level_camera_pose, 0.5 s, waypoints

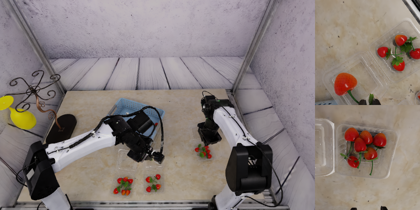R 216 737 414, -1 100 -1, 29 -1 -96, 20. L -39 718 330, 42 91 -7, -54 19 -82, 4. Camera 874, -1 75 66, 100 1 0
R554684354499600499529499404020 L490680333542591493446519418004

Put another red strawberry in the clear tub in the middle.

R554684353499600499530499404020 L488683323532595494429520432000
